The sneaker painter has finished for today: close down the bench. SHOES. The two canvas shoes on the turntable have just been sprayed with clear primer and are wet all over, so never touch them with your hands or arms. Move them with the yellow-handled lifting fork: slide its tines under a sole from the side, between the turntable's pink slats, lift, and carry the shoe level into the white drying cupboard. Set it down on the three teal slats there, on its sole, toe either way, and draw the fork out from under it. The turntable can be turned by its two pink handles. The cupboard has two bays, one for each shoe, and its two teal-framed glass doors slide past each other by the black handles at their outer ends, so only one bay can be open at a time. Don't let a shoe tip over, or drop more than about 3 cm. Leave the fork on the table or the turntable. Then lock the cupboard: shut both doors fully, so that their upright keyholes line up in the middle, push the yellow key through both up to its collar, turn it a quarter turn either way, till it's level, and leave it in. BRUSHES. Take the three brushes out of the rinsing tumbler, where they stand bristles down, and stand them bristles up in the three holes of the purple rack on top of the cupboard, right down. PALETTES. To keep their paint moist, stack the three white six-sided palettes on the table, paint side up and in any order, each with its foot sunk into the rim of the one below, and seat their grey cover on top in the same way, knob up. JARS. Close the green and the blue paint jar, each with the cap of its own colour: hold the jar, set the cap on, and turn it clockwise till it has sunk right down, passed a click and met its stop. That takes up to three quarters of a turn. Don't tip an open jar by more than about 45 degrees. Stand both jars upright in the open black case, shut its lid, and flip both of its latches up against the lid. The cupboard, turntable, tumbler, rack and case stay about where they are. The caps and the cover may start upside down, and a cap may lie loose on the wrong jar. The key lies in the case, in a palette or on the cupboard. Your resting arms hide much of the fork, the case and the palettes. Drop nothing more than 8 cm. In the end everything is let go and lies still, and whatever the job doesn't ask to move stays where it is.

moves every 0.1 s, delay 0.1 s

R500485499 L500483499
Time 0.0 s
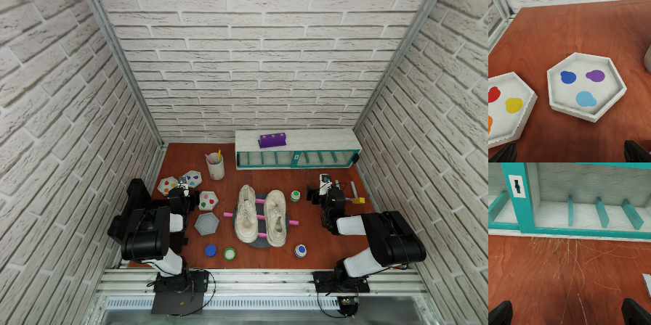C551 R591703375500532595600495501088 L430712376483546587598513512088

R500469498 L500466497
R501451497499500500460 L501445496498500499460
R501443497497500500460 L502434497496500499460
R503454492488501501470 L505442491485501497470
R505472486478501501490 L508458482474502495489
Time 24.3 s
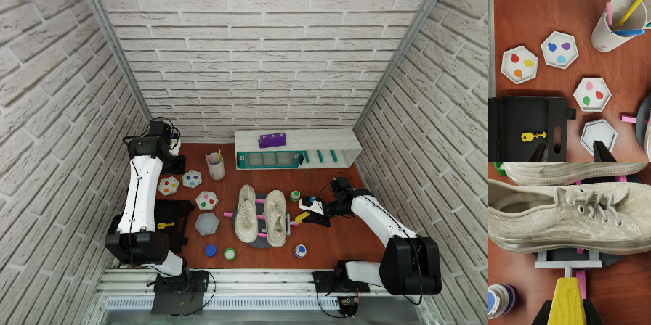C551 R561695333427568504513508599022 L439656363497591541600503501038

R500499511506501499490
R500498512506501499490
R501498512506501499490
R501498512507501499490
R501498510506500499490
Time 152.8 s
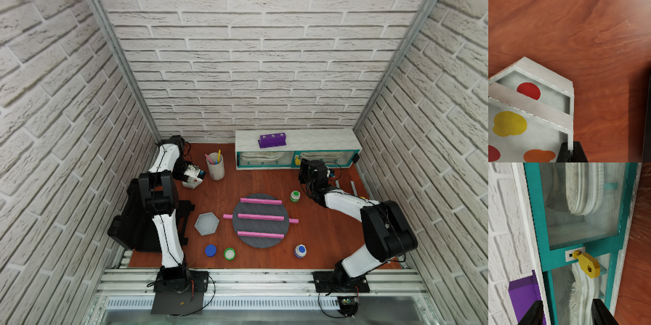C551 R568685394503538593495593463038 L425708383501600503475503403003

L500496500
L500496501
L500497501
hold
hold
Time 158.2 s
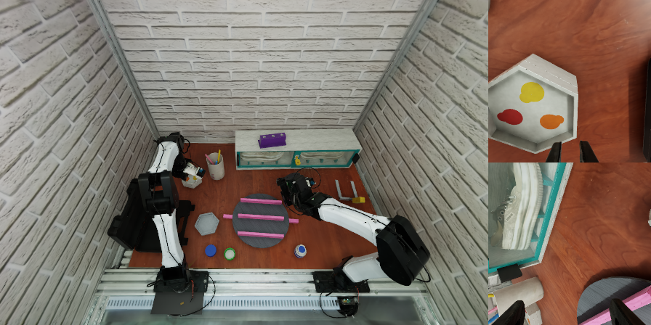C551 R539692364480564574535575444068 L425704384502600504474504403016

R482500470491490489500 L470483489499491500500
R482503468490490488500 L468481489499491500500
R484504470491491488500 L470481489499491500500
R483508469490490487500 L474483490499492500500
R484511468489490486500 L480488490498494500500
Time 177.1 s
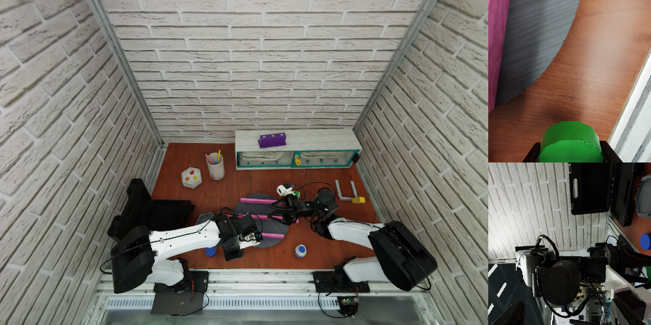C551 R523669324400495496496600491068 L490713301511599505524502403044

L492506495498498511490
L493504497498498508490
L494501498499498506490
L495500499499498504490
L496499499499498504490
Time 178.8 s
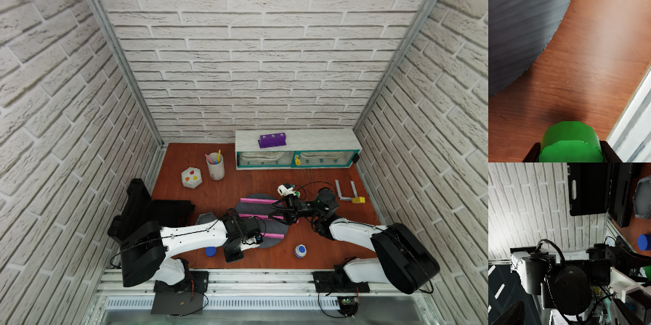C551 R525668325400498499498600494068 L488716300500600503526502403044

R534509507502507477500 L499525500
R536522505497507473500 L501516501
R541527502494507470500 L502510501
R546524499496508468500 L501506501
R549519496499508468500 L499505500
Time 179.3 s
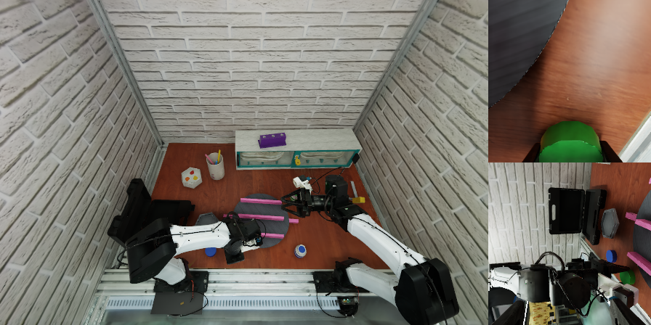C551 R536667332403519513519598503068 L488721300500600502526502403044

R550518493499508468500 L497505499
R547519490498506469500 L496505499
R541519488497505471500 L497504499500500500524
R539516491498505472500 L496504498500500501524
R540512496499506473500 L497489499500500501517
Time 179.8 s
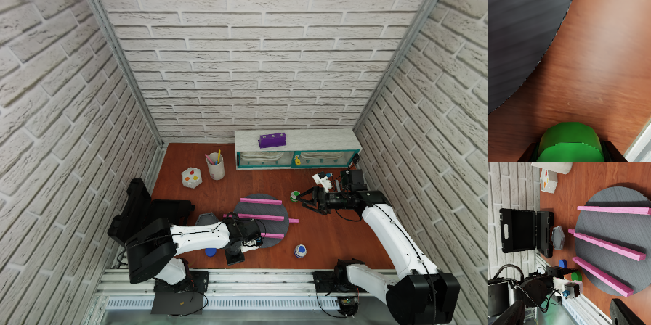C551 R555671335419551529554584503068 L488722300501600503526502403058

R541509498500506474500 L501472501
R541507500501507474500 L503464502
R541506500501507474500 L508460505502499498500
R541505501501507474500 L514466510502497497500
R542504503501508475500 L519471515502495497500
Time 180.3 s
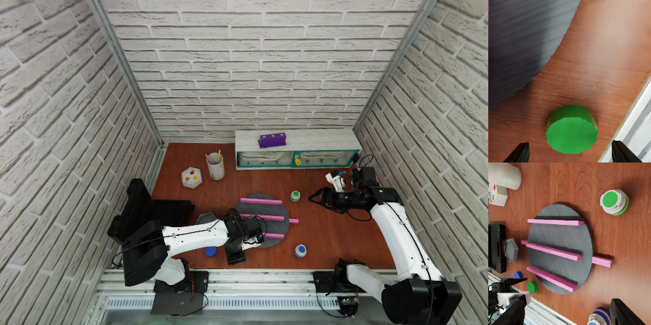C551 R571674337444572539579562500068 L490714301502600504526503403067

R539503503501507477500 L527475521503493496500
R535502502501507479500 L532479525503492495500
R531500501501506481500 L531482527503491495500
R530499502501506482500 L532484530504491495500
R530498504502506483500 L534486531504491494500
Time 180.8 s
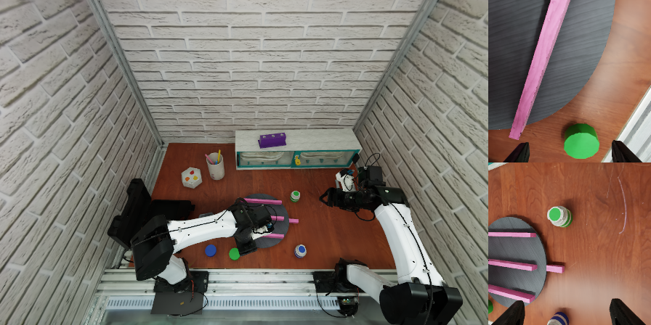C551 R585676338469583546593537494068 L501707309508599508532505405067

R530497505503506483500 L535488532504491493500
R530496507504506483500 L535490533504491493500
R530496507504506483500 L537491536505491492500
R529498507503506484500 L539491537505491491500
R526499506502506486500 L539492538505491491500
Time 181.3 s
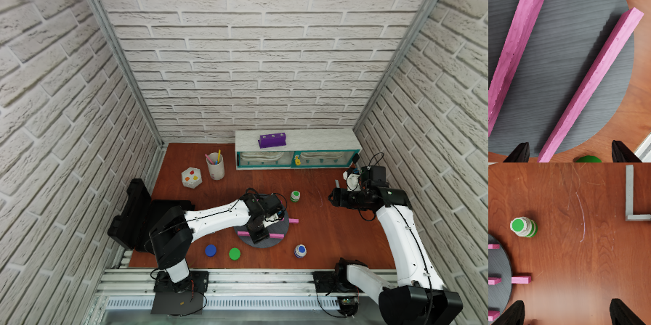C551 R595676340490586551598517489068 L514705320512599512541507409067

R522500505502505488500 L540492538505490490500
R519501504501505490500 L540493538505491490500
R513502502501504493500 L540494538505491490500
R508501501500503496500 L540494539506491491500
R504501500 L540494539506490491500
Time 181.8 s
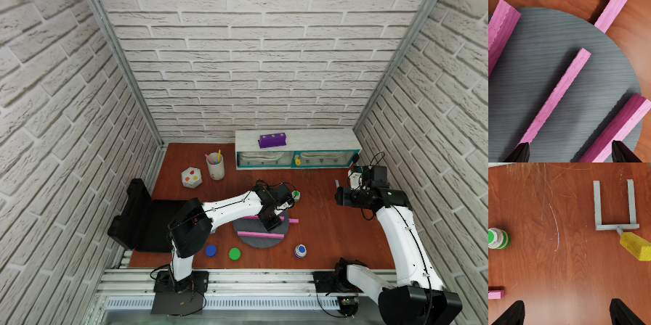C551 R602675342505585553599504485068 L528706332518597518550507414067

R502501500 L540494539506490490500
L539494540505490490500
L538495540505490490500
L539495540505490490500
L538497539505491490500
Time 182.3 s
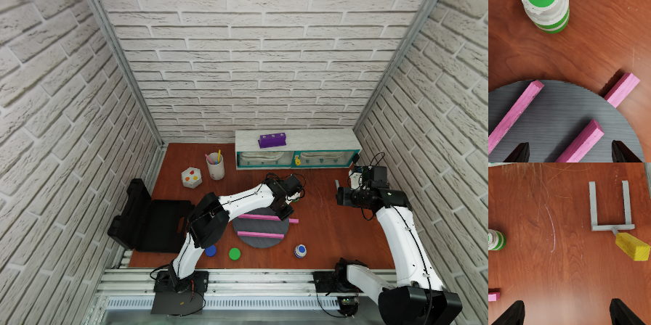C551 R603675342506584553599502484068 L542706345524594524559506419067

L535497536505491491500
L527496529504493492500
L522495526504493493500
L520495524504494494500
L520495524504494494500
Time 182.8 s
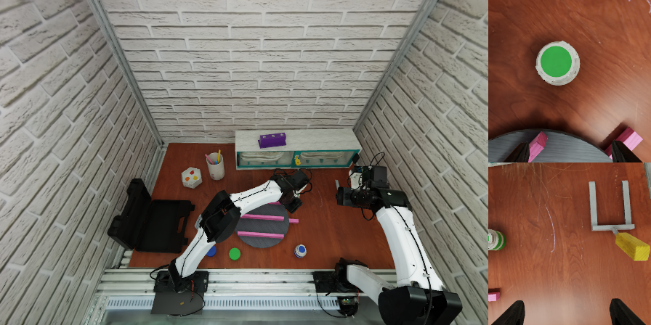C551 R603675342506584553599502484068 L553708354529591529565504424067

L517497521503495495500
L513498518502495496500
L511498517502496496500
L509497515502496496500
L508498515502496497500
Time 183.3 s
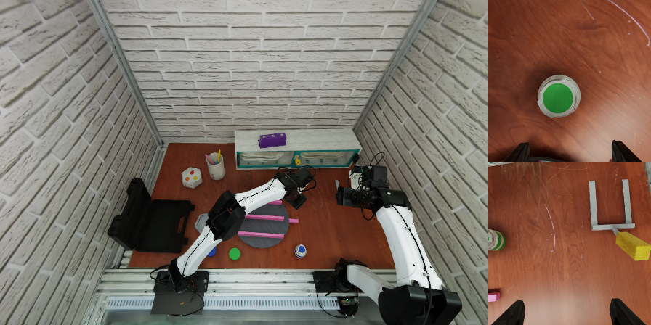C551 R603676342506585553599503484068 L559708359531589532568503426067

L509497515502496497500
L509497515502496497500
L505498511502497498500
L502498509501497498500
L501498508
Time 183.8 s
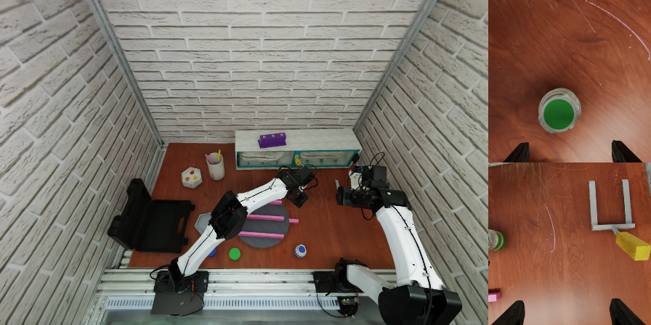C551 R603676342506585553599503484068 L561708361532588534569503428067

L501498508
L501498508
L501498508
L502498507
L503498506
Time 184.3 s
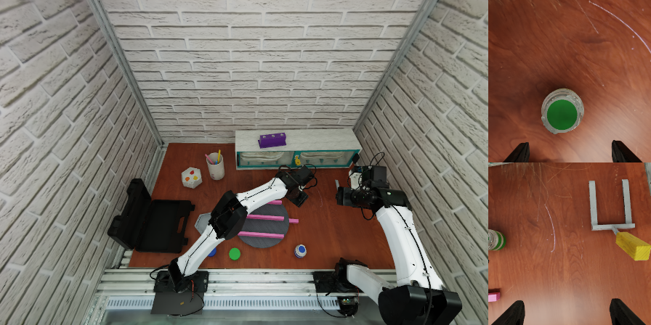C551 R603676342506585553599503484068 L561708362532588534570502429067

L503498503
L502499501
hold
hold
L504508506
L506518511
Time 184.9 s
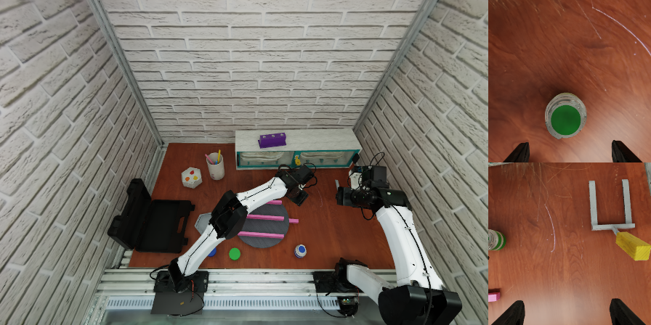C551 R603676342506585553599503484068 L561708363532588535571502430067

L508525513
L508528513
L508521510
L509513507
L507504504
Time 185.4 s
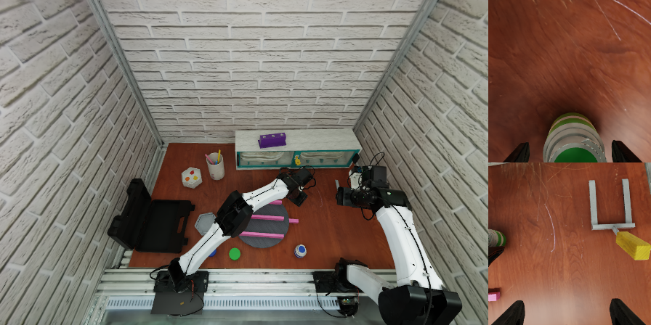C551 R603676342506585553599503484068 L564718367531588535572502431067

L505498502501502499500
L503497501
L502498500
hold
hold
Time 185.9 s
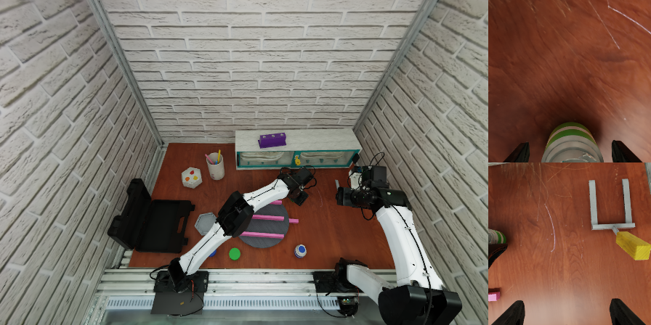C551 R603676342506585553599503484068 L565718368532588536572502431067

R490500501495502504500 L500502499500502500466
R481500501490504508500 L500501499500502500466
R472499502486507512500 L500489499500501500482
R468497501485509514500 L500476499500501500491
R467498498483511516500 L496470497499498499491
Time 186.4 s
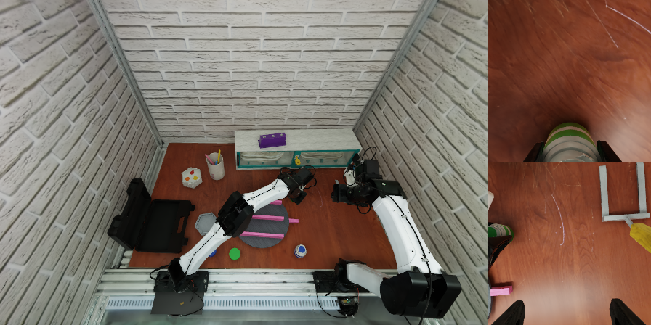C551 R598676343502590543598507480068 L565717368532588536571503429043

R466499496482511516500 L493467496499496498491
R464499495481512517500 L481472490497489497490
R463499494480511517500 L473465487497484494490
R463498493480511517500 L468454486498478490490
R462498493480511517500 L472442492502475485490
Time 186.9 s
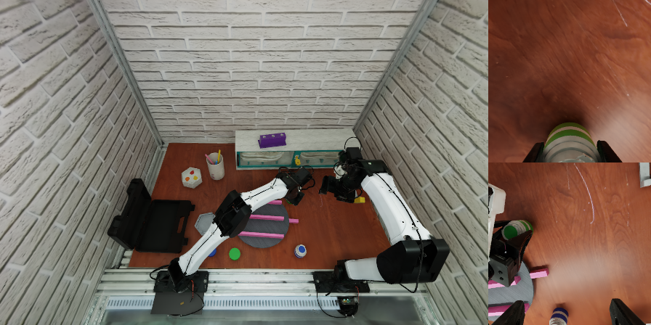C551 R585676345489597523592519465068 L558716364527591533576501435043

R461498492479511517500 L474439496504472482490
R461498492479511517500 L473445496504471482490
R461497493479511517500 L470452495503471484490
R461496493479510518500 L468457494502471485490
R461495493478510518500 L466459493501471485490
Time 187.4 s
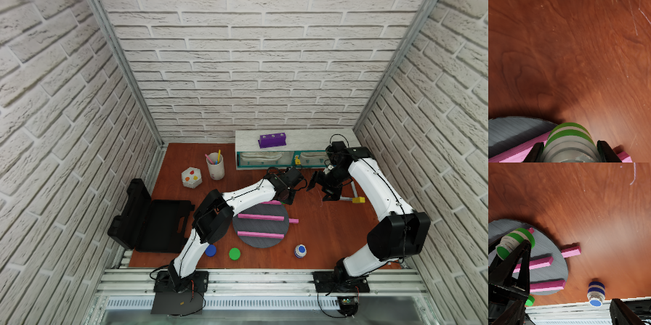C551 R572677346471596503582526449068 L547702359527588540591490460043

R461495493478510518500 L465459492501470485490
R460494493478510517500 L463459492501470486490
R459493492478510517500 L463459491502470486490
R459492493478510517500 L461462490501470487490
R460492494477510518500 L458464488500470488490
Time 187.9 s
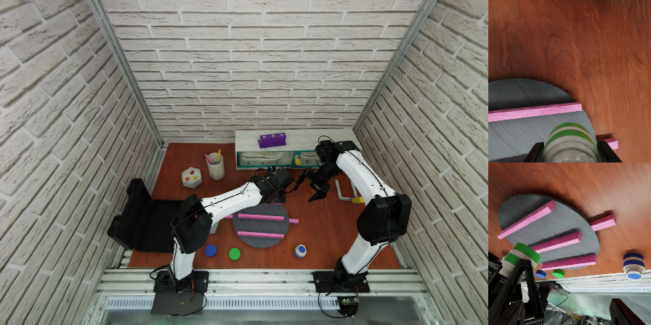C551 R558677346453587486569527433068 L535692355524585547597477491043

R461492495476510518500 L457467487499471488490
R461491495476510518500 L455469485499471489490
R460490495476509517500 L453471484498471490490
R460488496476509517500 L452472484498470490490
R461487497476509517500 L463480489499477494490
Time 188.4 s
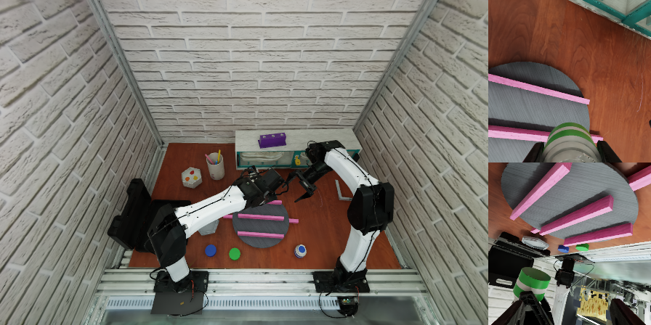C551 R545676347435571473556521420068 L523680351521583552590464522043

R462487498475510518500 L473488493500485497490
R463487498475510518500 L482495496500491500490
R465487499476509517500 L486497497501494501490
R472488499481507513500 L487496498501495501490
R476489500484506512500 L488495498501496501490
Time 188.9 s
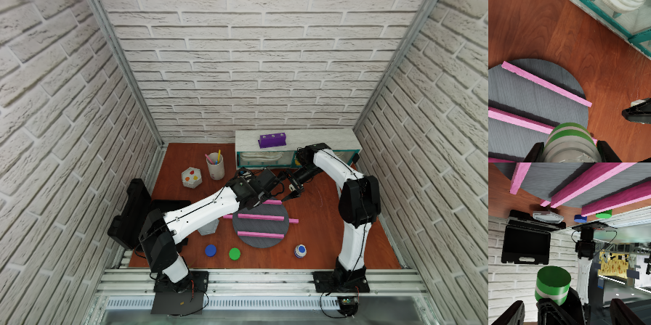C551 R533675348421550465545509411068 L518677350517583553585460535043

R479489501486505511500 L490495498501497500490
R480491501487505510500 L492495498
R482494500487504509500 L496496499
R485494500489503507500
R487495499489503507500
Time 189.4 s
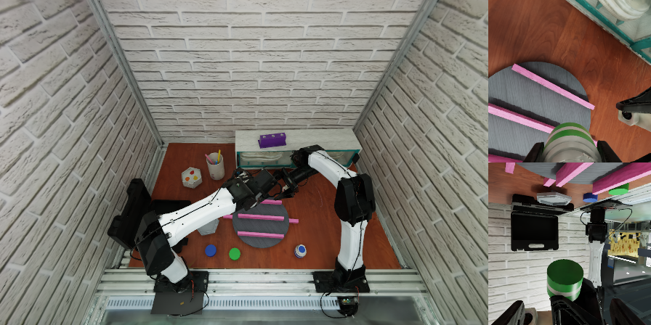C551 R527672349414538464539503408068 L515676349515583554584460538043

R487497499489503506500
R486496499489503507500
R488498498489503506500
R491499498491502504500
R494499498492501503500
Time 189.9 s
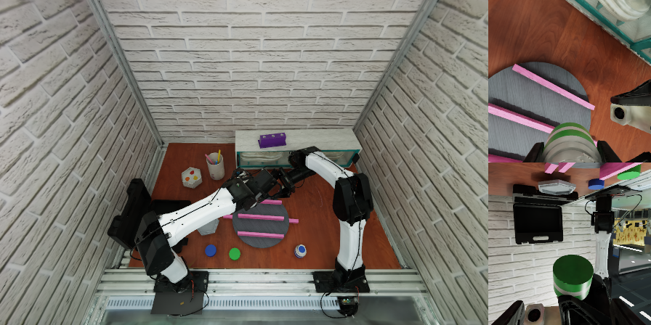C551 R523671350412531465536499407068 L515676349515583554584460538043

R495499497494501503500
R495499497494500502500
R495499496494500502500
R496499497495500502500
R498498497496500501500
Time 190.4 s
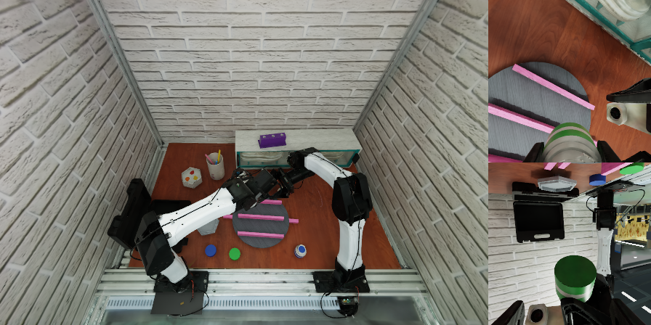C551 R522671350411528465536497407068 L515676349515583554584460538043

R500498498497500500500
R501499498
hold
hold
hold
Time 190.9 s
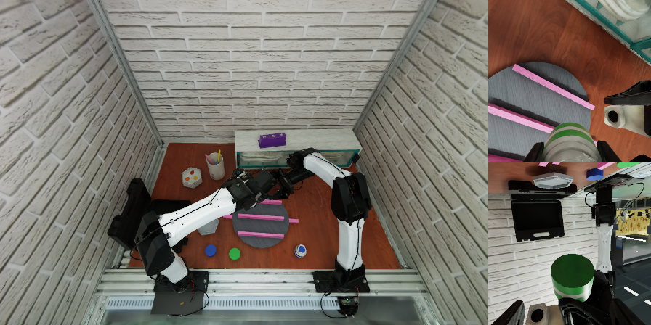C551 R522671349411526464536493407068 L515676349515583554584460538044

hold
hold
R491502495
R484503491501500501500
R481503488
R481495491504501503500
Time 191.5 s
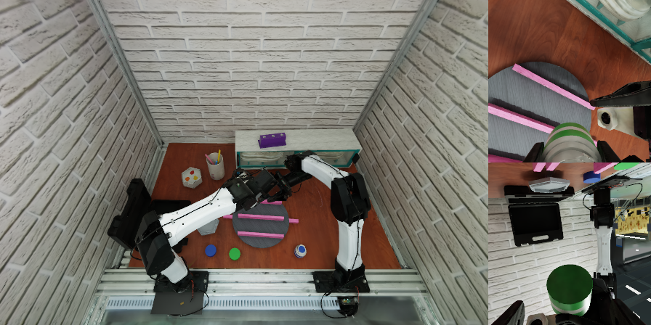C551 R519674347411526462537489408068 L515676349515583554584460538044

R484489497506502504500
R487489501506502504500
R489490502505501504500
R490492501504501503500
R491492499504501503500
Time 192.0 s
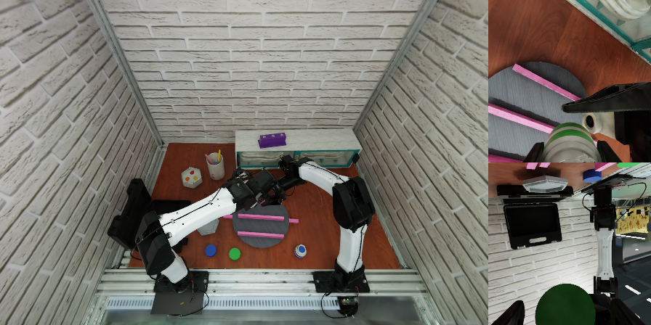C551 R514675344411526462537490408068 L515676349515583554584460538044

R491491497504501503500
R491489498505501503500
R493487500506501503500
R496487501506501503500
R499488502505501503500
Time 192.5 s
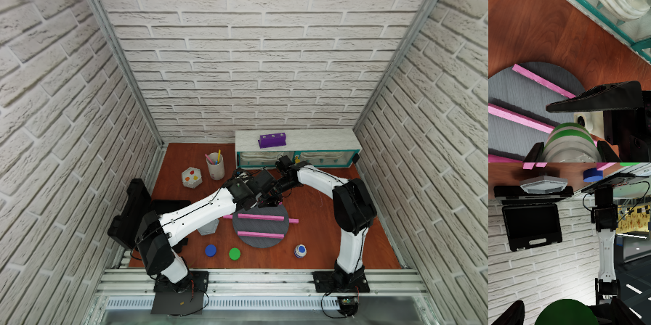C551 R511676343411525462536489407068 L515676349515583554584460538044

R500489500505501503500
R500490500505500503500
R500489500505500502500
R500489500505500502500
R500492501504500502495
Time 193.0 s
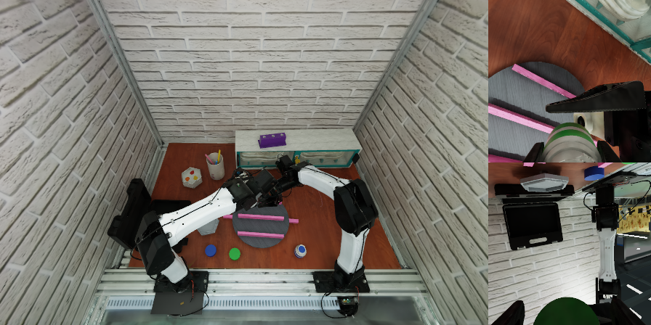C551 R511675343411525463536490407068 L515676349515583554584460538044

R500495501503500501495
R499500501501500500491
R500501501500500500491
R500501501500500500491
R500501500500500500491
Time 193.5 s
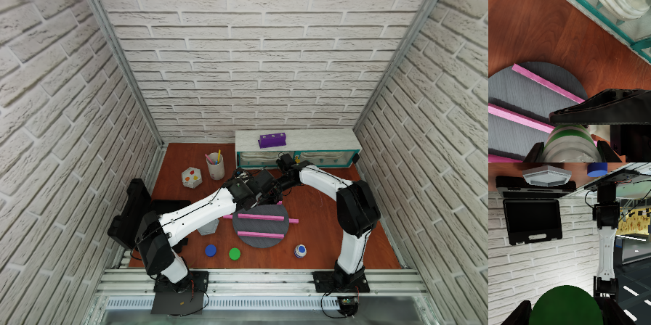C551 R511673343410525463536494407056 L515676349515583554584460538044

R500502500499500500491
R500502500499500500491
R500501501500500500491
R500501500499500500491
R500501500499500500495
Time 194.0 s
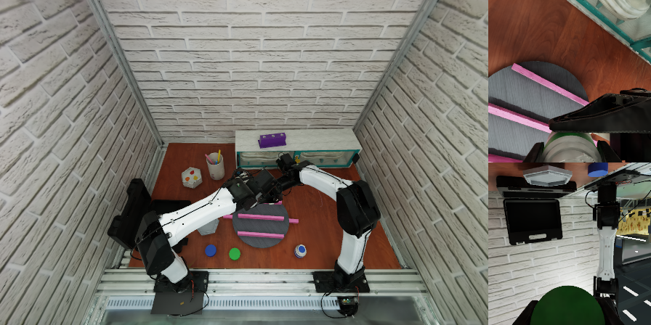C551 R511673343410525464536494407044 L515676349515583554584460537044

R500501500499500500495
R500501500499500500495
R500501500499500500506
hold
hold
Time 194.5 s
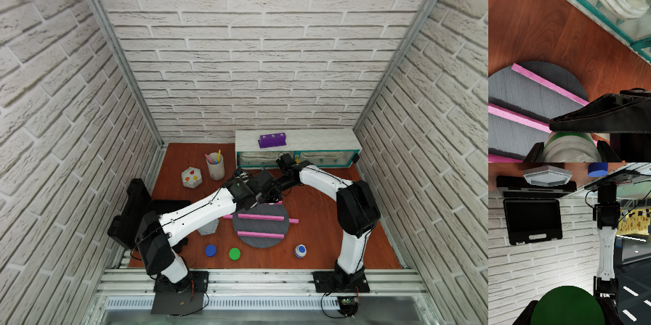C551 R511673343410525464536494407044 L515676349515583554584460537044

L499500501501500500525
L499500501501500500525
L499501500500500501517
L497502499
L497502499
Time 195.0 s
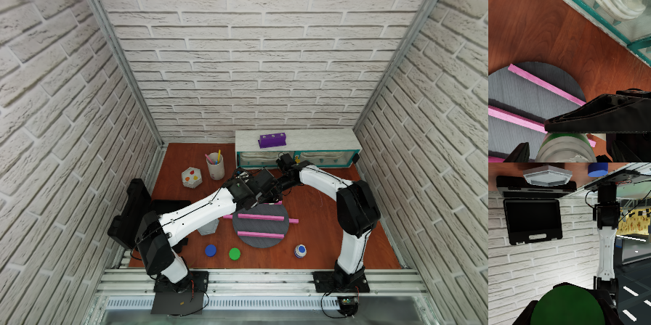C551 R511673343410525464536494407044 L516676350516582555583459537067

L497502499
L497502499
L497502499
L495489491
L492477483
L493477485
L491475481
L488474478
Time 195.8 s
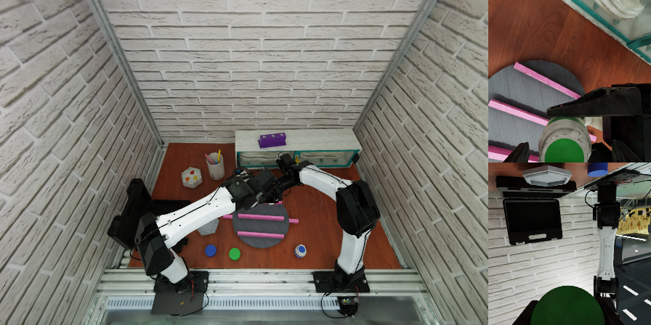C551 R511673343410525463536494407044 L515671347515583554585461537067

L486480470497500501500
L485487464494502501500
L481503461490503503500
L480515459487504505500
L480523459486504505500
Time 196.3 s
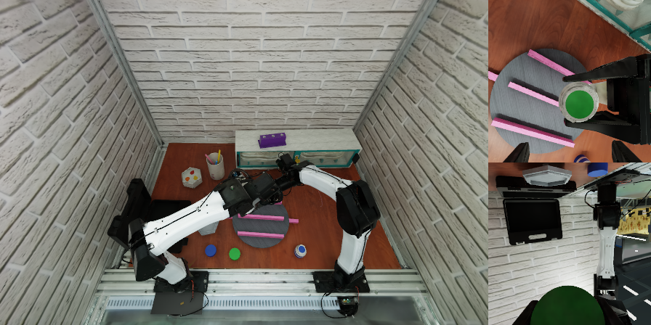C551 R511673343410525463536494407044 L511666337514585551587464535067

L480532459484505506500
L481535462484505506500
L482537463484505505500
L487527471487503503500
L488528472487504502500
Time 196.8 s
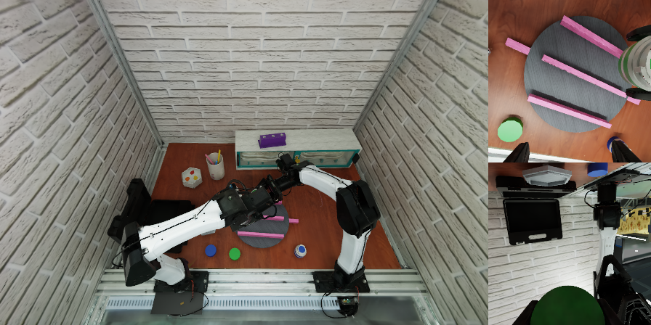C551 R511673343410525463536494407044 L504679324508593536591479534067

L488529472487504502500
L485536469486505503500
L490527475489504502500
L492527476489504501500
L492529475488505501500
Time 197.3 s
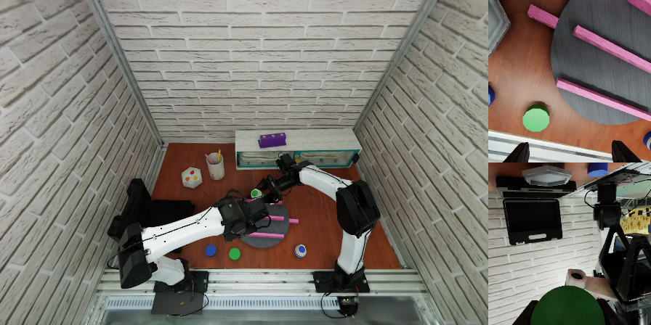C551 R511673343410525463536494407044 L498690316503597523594490533067

L489534472487505502500
L491527476489505501500
L493523478490504500500
L495519481491504499500
L494519481492503500500
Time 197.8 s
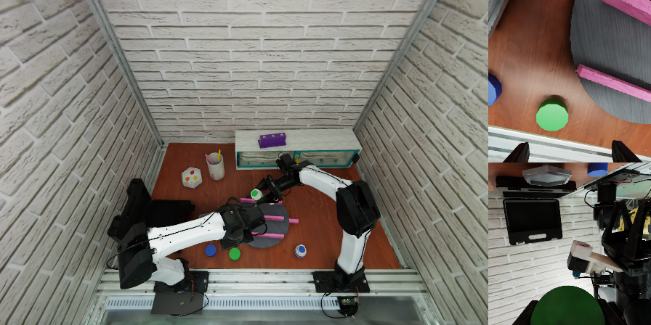C551 R511673343410525463536494407044 L495701309499599512596497529067

L494517482492503500500
L495514484493502500500
L496512485494502500500
L496511486494502500500
L495512486494502501500
